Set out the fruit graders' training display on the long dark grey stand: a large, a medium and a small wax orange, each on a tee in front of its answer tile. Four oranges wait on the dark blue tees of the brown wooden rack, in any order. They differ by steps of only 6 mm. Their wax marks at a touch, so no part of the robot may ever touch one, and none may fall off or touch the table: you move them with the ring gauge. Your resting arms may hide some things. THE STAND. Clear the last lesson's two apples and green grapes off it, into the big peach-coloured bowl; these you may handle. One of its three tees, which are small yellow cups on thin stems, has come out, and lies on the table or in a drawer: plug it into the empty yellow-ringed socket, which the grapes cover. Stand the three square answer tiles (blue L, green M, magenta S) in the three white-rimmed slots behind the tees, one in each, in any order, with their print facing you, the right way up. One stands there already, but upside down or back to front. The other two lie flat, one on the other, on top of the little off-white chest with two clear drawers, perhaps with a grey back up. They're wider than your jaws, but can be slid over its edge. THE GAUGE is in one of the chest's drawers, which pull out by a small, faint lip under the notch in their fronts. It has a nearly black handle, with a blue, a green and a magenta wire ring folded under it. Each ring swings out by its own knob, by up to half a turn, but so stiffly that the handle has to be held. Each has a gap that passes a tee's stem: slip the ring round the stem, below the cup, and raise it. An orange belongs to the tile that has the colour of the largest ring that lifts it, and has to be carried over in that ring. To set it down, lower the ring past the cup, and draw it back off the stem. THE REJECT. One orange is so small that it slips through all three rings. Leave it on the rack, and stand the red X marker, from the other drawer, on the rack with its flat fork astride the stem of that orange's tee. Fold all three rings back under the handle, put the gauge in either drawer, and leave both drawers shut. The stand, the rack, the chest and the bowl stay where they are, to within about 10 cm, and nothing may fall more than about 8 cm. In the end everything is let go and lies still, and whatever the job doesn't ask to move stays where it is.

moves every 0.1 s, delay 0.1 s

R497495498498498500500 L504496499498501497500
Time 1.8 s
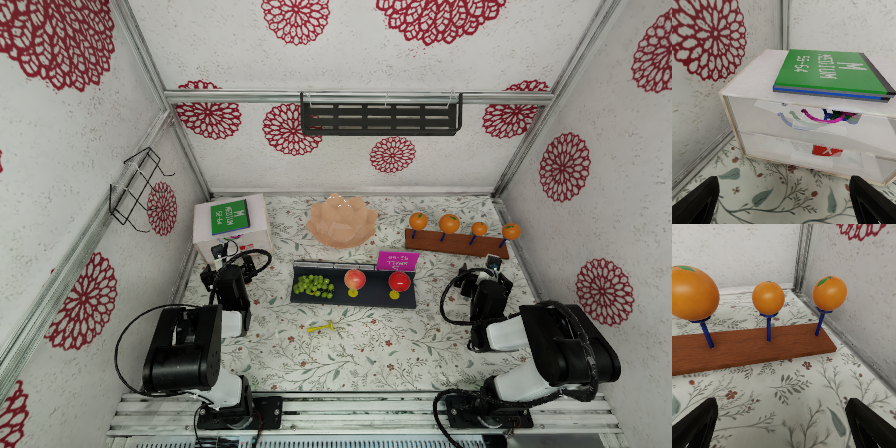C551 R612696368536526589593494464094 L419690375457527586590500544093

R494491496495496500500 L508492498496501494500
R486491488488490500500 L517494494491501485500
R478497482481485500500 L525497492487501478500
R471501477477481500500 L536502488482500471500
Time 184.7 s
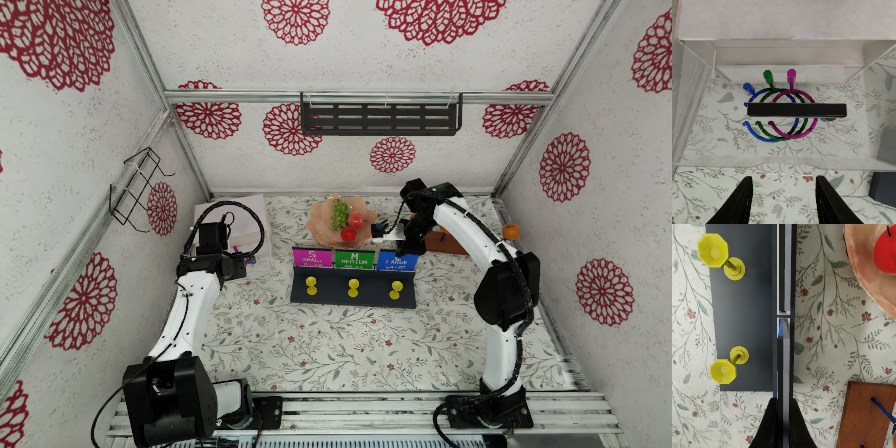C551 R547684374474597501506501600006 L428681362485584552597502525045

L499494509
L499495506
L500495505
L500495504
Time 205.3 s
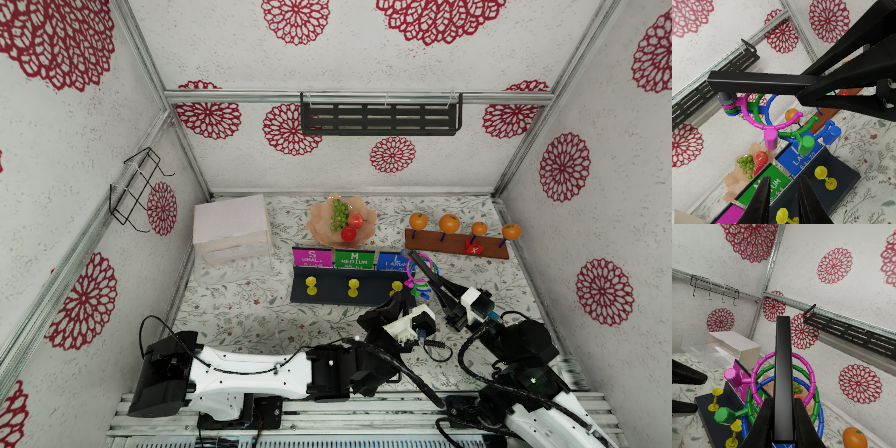C551 R553640329431480569572469563014 L537646323549511586568557454019

R499515504495500499490 L505490507
R499512503496500499490 L504489505
R499508502 L503489505
R500504501 L503490505
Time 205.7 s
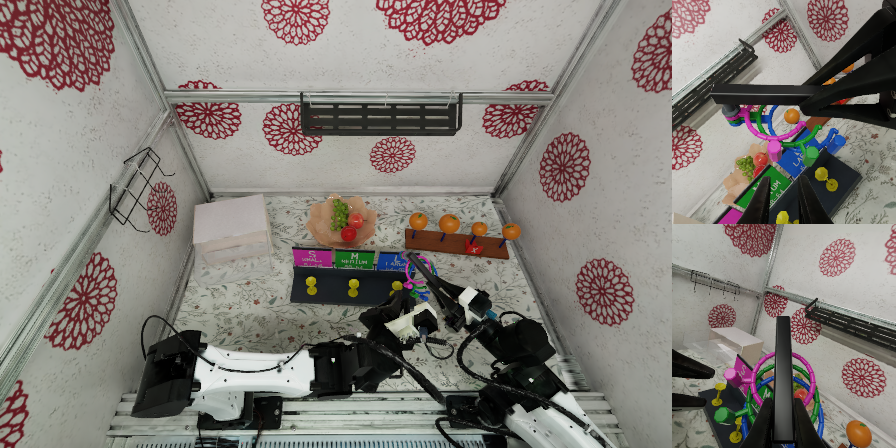C551 R553643330430483570571471564014 L538647323550511586567558454019

L503490505
L502491504
L501495503
hold
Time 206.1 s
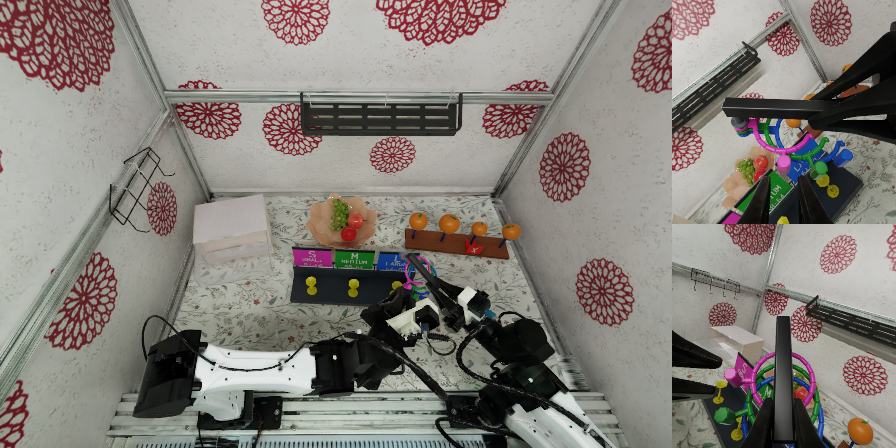C551 R553643330430483570571472564014 L538644325550510586569556454019

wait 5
L501500501
L502500503
L503500505
L504499507
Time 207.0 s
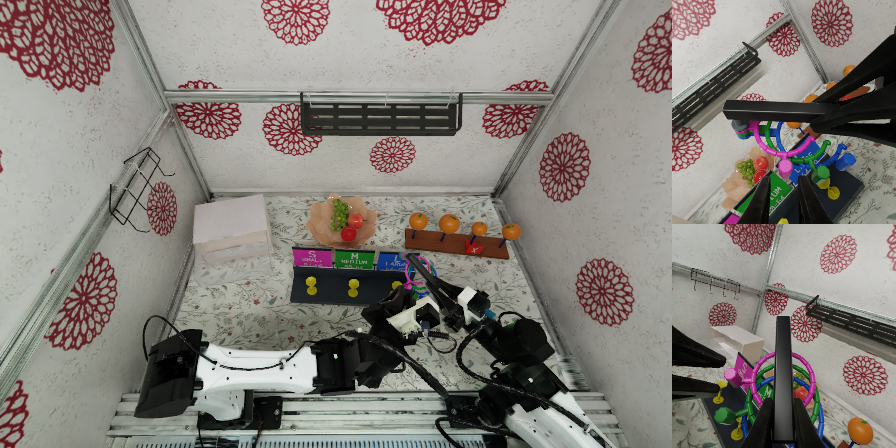C551 R553643330430483570571472564014 L539644325549510586569556454019

L505499507
L505498506
L505498506500502499500
L505498506
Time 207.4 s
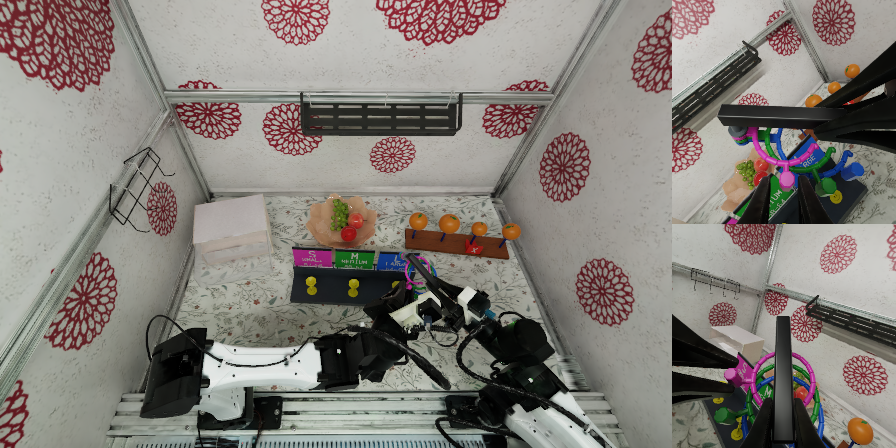C551 R553643330430483570571472564014 L540645328549510587569556455019

L504498505
L504499503
L502499500
hold
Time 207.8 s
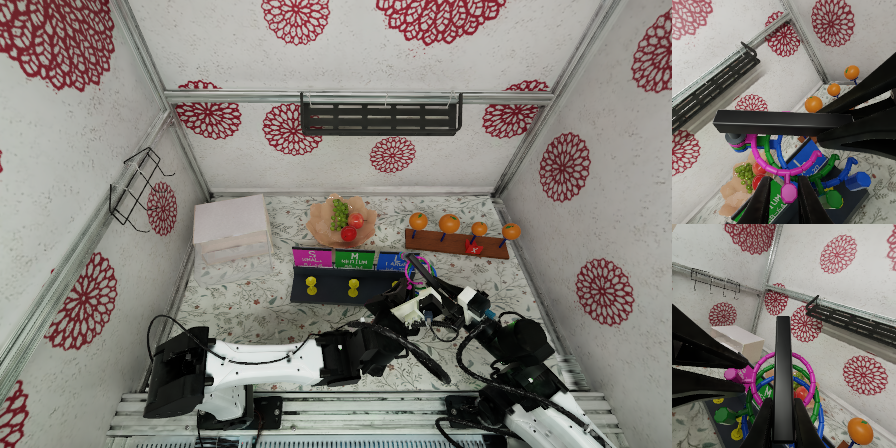C551 R553643330430483570571472564014 L541644330550510586569556454019

hold
hold
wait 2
L500499500500500500481
L500499500500500500481
